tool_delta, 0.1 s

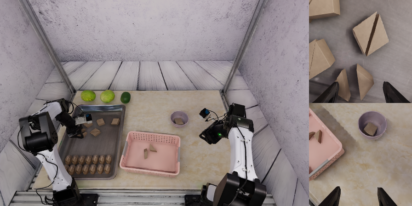R 238 697 429, -36 82 44, 78 1 63, 55. L -457 848 534, 25 97 1, 39 -9 -92, 65. Camera 887, -1 74 67, 100 2 0

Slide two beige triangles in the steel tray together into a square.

R500500500500500500501 L496488494510493489521
